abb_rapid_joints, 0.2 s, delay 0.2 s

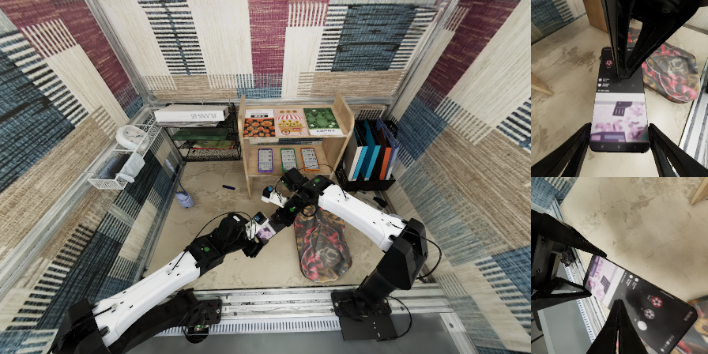R joints 38 99 88 -61 -29 -13, 260 -10 176, -9 55 -83, 79 -46 -39, 0. L joints -44 64 40 -17 8 8, 222 55 149, 42 -62 -66, -83 -56 1, 72. Camera -24 37 799, 63 -2 -78, -5 -100 -1
T_ROB_R: MoveAbsJ [37.6,99.1,88.3,-60.6,-29.1,-13.0], vmax, fine, tool0;
T_ROB_R: g_MoveTo 0.0;
T_ROB_L: MoveAbsJ [-44.3,63.5,39.9,-17.4,8.0,8.2], vmax, fine, tool0;
T_ROB_L: g_MoveTo 71.6;

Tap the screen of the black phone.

T_ROB_R: MoveAbsJ [39.2,99.2,85.6,-55.9,-27.8,-10.4], vmax, fine, tool0;
T_ROB_L: g_MoveTo 56.5;
